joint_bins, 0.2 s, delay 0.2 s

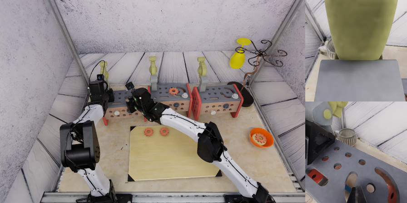R joints 53 149 139 -14 11 5, 465 241 178, 72 58 -39, 63 -78 0, 0. L joints 9 101 68 2 1 0, 515 377 177, 86 10 -49, 12 -99 0, 32. Camera -125 94 848, 65 2 -76, 1 -100 -2

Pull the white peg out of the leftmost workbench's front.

128 127 126 129 128 128 0 128 128 128 128 128 128 38
